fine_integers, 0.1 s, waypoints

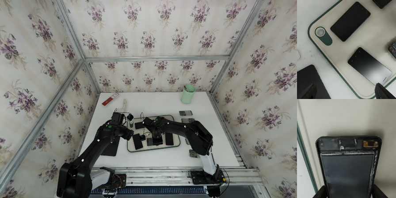R 238 -1 34, 1 -1 -100, 100 9 1, 57. L 273 199 128, 40 -28 -87, -57 -82 -1, 78. Camera -123 60 899, 67 -2 -75, -4 -100 -1
23756,-143,3389,21098,23099,-79,5670,27260,19895,12794,27711,-8779,7225,7817

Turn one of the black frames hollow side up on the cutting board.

23567,-206,2564,21236,23179,-7,5190,27293,19863,12775,27585,-8855,7236,7780
